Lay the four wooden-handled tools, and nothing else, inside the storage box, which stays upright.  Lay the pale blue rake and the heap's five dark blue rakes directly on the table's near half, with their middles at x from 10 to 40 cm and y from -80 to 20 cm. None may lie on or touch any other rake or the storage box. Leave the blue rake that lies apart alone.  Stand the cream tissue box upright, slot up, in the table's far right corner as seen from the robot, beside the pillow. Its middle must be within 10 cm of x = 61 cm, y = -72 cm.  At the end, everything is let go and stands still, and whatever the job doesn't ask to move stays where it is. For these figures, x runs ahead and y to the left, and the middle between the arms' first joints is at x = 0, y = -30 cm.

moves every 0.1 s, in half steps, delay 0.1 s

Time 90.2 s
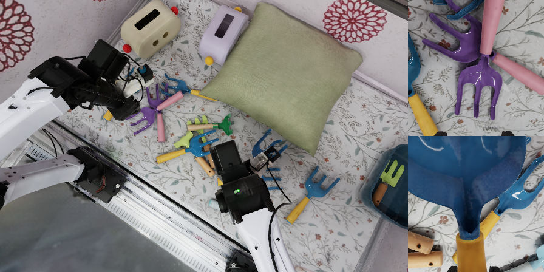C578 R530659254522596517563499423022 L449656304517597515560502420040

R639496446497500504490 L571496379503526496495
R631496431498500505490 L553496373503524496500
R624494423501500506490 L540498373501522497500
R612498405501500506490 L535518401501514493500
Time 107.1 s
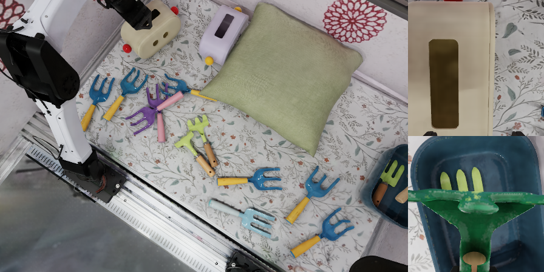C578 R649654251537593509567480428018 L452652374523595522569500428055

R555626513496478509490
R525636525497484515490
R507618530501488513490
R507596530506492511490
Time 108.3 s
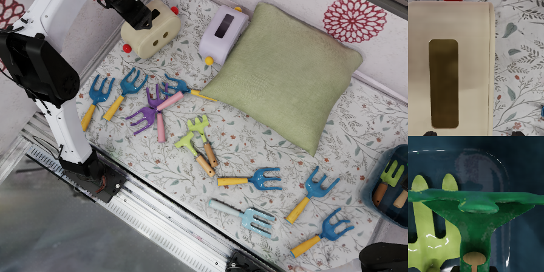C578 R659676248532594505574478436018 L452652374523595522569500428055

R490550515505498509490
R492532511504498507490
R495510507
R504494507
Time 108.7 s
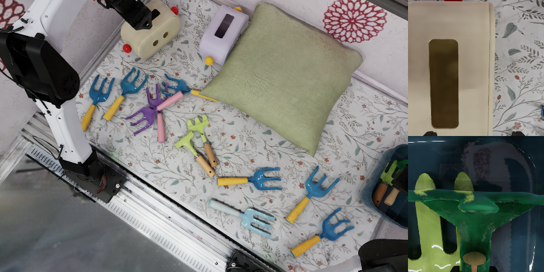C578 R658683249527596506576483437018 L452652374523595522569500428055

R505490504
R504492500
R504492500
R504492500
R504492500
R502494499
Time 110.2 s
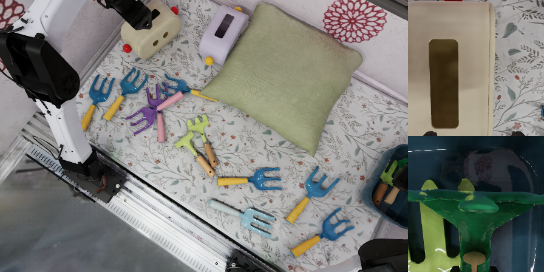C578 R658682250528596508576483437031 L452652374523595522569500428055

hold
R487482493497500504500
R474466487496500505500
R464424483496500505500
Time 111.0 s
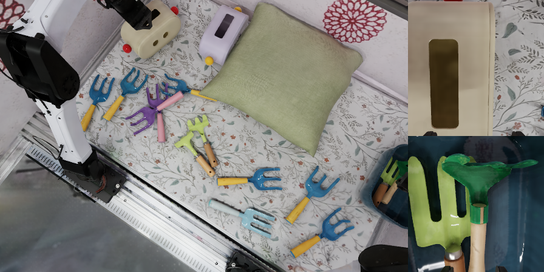C578 R652669248526596507577484438031 L452652374523595522569500428055

R352444529503470501500
R328488528499464507500
R330502531500462509500
R336498530501462506500
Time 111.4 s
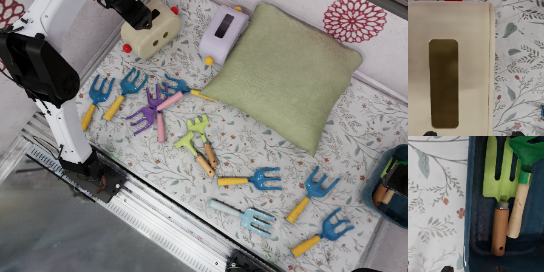C578 R628659251524597511585485449031 L452652374523595522569500428055

R341490530503462505500
R341486530505462504505
R338488529505462504505
R336494526503464505500
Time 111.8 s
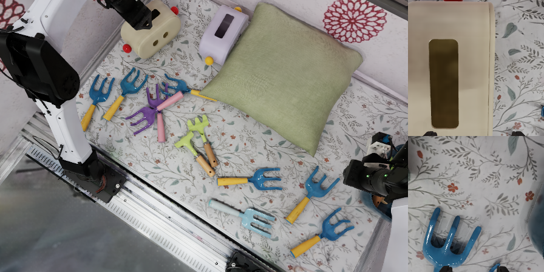C578 R598658257517597515595488471035 L452652374523595522569500428055

R335496524502466508500
R337498523500468509500
R338498520500468509500
R337500514499470510500
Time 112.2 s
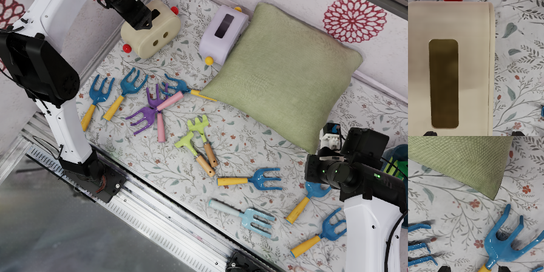C578 R575657262512597519599490489035 L452652374523595522569500428055

R337502510497470511500
R337500510497470511505
R338500509496472509505
R338500509496472509500
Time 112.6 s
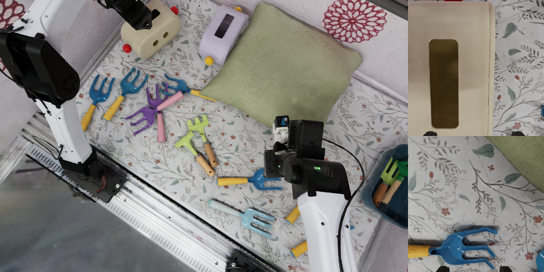C578 R548656266505598521599493510038 L452652374523595522569500428055

R339498515496472509500
R343502522496472509500
R346506523493472508500
R373524526497478506500
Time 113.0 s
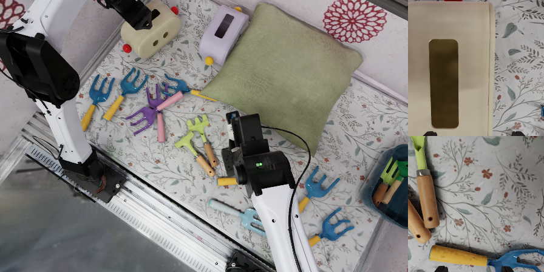C578 R520655270497597522596496529039 L452652374523595522569500428055

R398538531499484507500
R444558519497492504500
R474566514494498501500
R491548509
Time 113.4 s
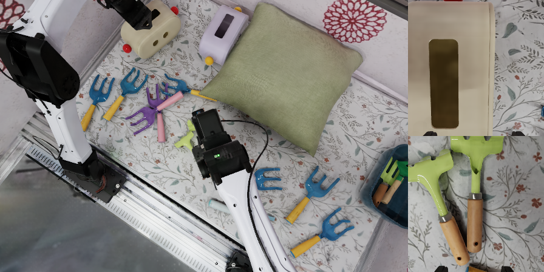C578 R504661274493598521592498539039 L452652374523595522569500428055

R496536500
R500526496
R500522496
R501522493
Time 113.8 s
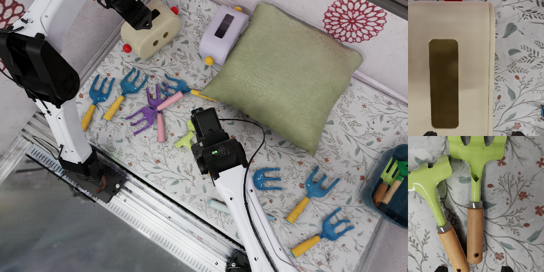C578 R504662275493597521592498538039 L452652374523595522569500428055

R501522493
R501520493
R500514496
R501506497
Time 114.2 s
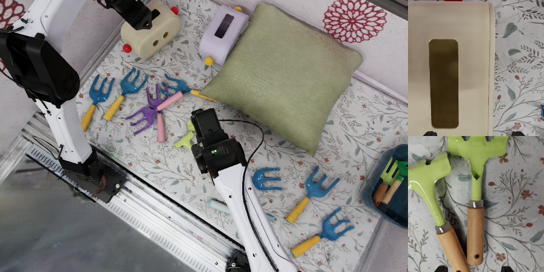C578 R504665274493598519592499538039 L452652374523595522569500428055

hold
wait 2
R495516512505500502500
R491532525509500504500
R491562530508502502500
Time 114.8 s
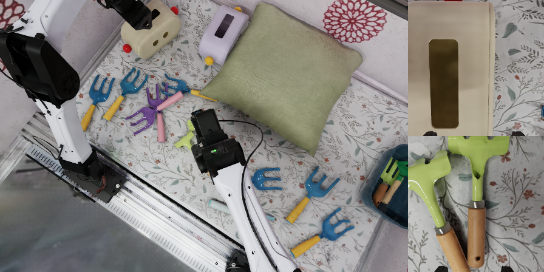C578 R504666274493598519592499538039 L452652374523595522569500428055

R490582533505502502500
R494582526
R495570523503502501500
R494550522
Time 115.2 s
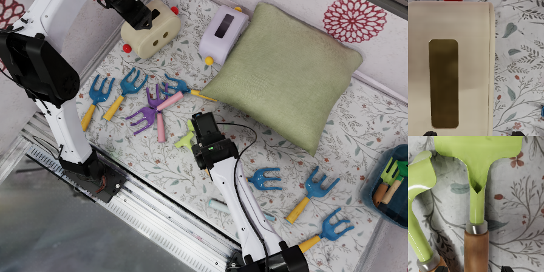C578 R503680276493598518593500538039 L452652374523595522569500428055

R494538522
R497534515503500501500
R499532510
R498522508500500500460
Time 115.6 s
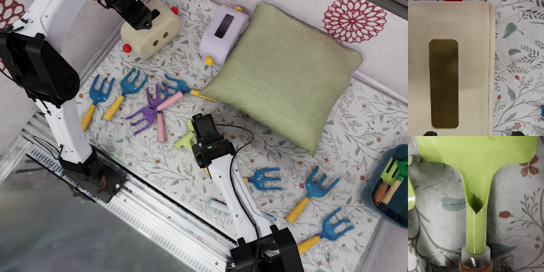C578 R503687278493598519593500537039 L452652374523595522569500428055

R497512504500500500460
R501514502499500498479
R504514498498500496478
R504514498498500496478
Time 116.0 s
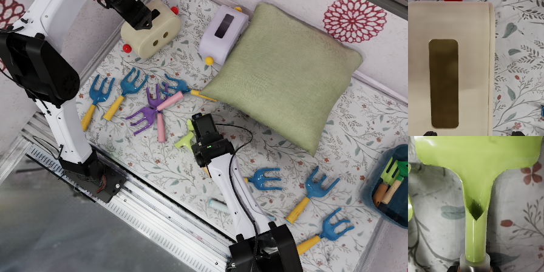C578 R502687279492598520593500537022 L452652374523595522569500428055

R504514498
R507500492494500497490
R509486484491500496490
R509464479488500495490
R508442477488500495490
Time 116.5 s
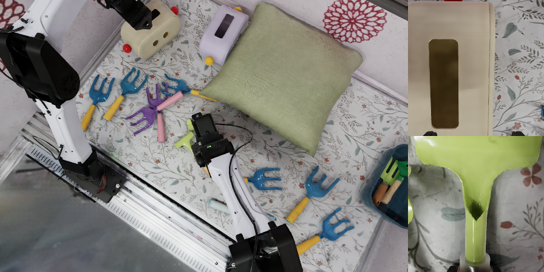C578 R503687278492598519593500537023 L452652374523595522569500428055

R507408480491500496490
R507380487
R499356503
R496340509511500503490
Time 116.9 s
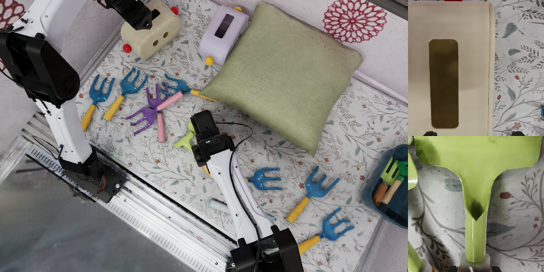C578 R503679275496599510593500537023 L452652374523595522569500428055

R493352515516498505490
R496372514517498507490
R498406505514498504490
R500432500511500503490
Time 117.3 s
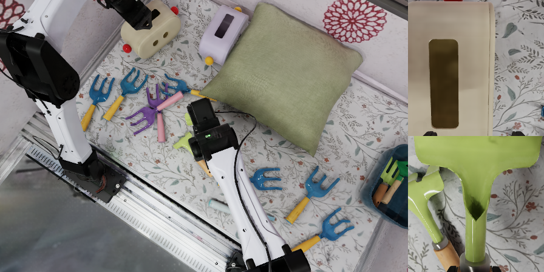C578 R502667278494599514593500537023 L452652374523595522569500428055

R502442499511500503490
R501442502511500503490
R500442504513498502490
R498442505514500504490
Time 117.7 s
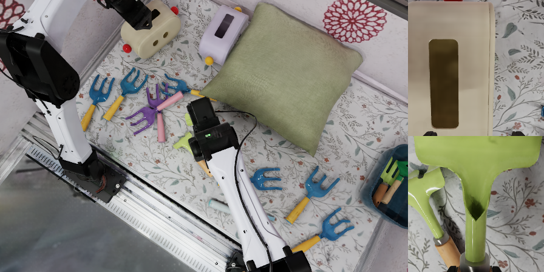C578 R502666277494599513593500537023 L452652374523595522569500428055

R498444508514500504490
R498456508511500503490
R499476507505500502490
hold
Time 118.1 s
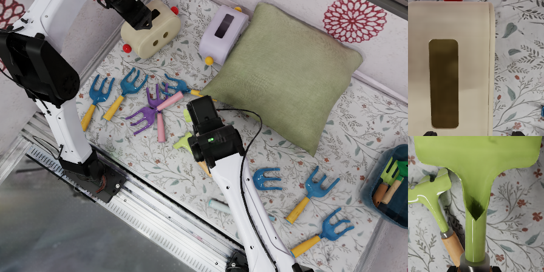C578 R502657279492598520593500538023 L452652374523595522569500428055

R504512498
R502512499
R502512499
R502512499
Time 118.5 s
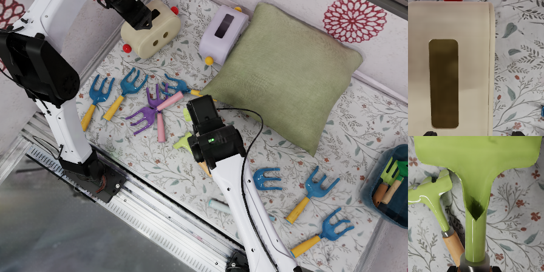C578 R502657278492598519593500538023 L452652374523595522569500428055

R502512499
R502512499
R502510499
R502510499
R502510499
R522506495499504498490
R544500489499508498490
R589488479501516497490
R619462471504520498490
R641440466511522499490
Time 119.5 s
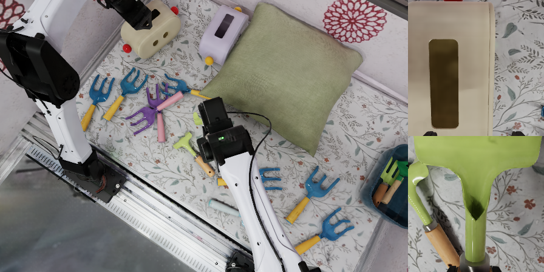C578 R511662276495599514595500531023 L452652374523595522569500428055

R649428464512522498490
R652440458510522497490
R650452454507522496490
R649466452504520495490
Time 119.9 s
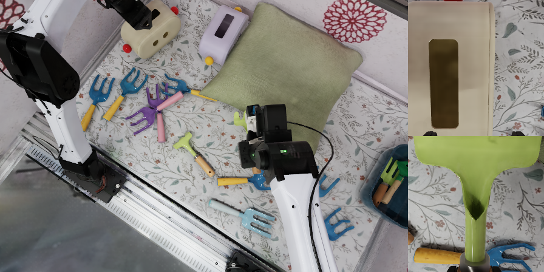C578 R537654271499598519599499514023 L452652374523595522569500428055

R647470452504520495490
R646472454504518495490
R646474454504518495490
R646478454504518495490
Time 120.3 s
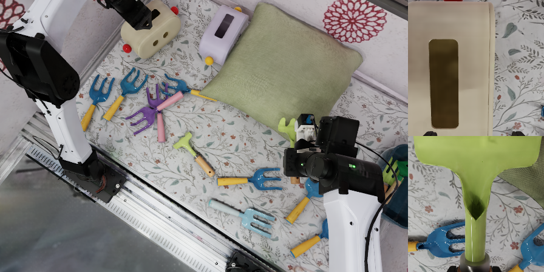C578 R564652264504598519600497495023 L452652374523595522569500428055

R646480459504516495490
R647484465505516493490
R649490473505516493490
R649500473504518495490
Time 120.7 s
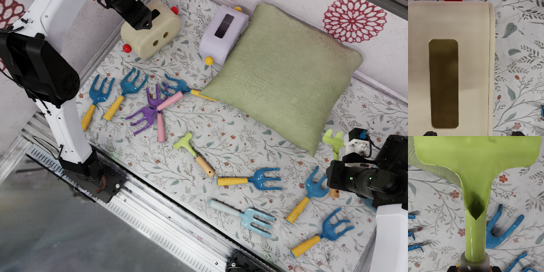C578 R591651256510598518598494479023 L452652374523595522569500428055

R652504474504518495490
R655506475503518494490
R653508475505518493490
R654514477505518493490
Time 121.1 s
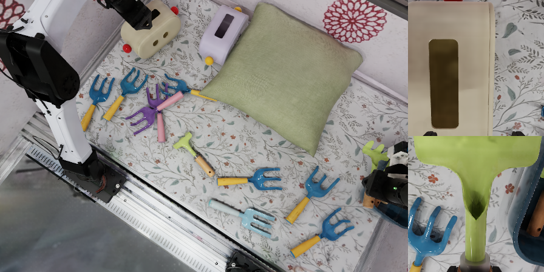C578 R620655248514598515592493462023 L452652374523595522569500428055

R653518475502520492490
R638536486505516488490
R617552497508512486490
R566574505506504490490
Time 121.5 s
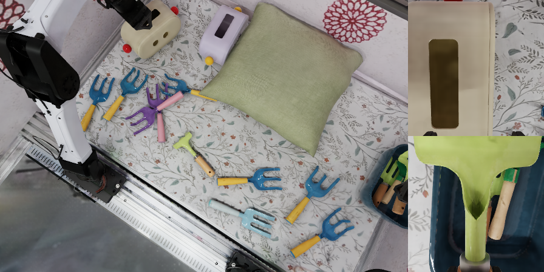C578 R641662243518597514587491451023 L452652374523595522569500428055

R535584515507500492490
R511572517505496493490
R503558514503496496490
R504542516503496496490
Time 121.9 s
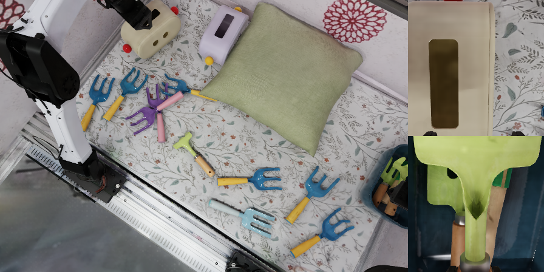C578 R646675241519597513585490448023 L452652374523595522569500428055

R501534515504496498490
R498524513
R497516511
R498508513
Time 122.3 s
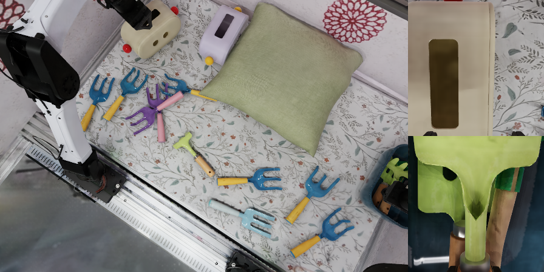C578 R646680241519597513585490448023 L452652374523595522569500428055

R498504513
R497504511
R497504511
R496504509
